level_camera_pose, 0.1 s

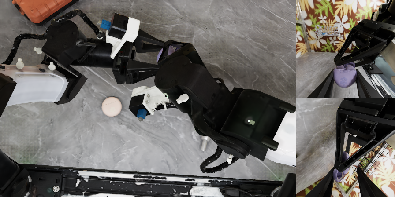R 54 573 256, -20 57 80, -50 -76 42, 49. L 30 589 258, 99 -9 -12, -13 -10 -99, 49. Camera 803, 0 96 29, 100 0 0
R514643314480557580450424542049 L508647315599491488487490401049

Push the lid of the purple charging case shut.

R513641314479556580451423541050 L508647314599491488487490401044
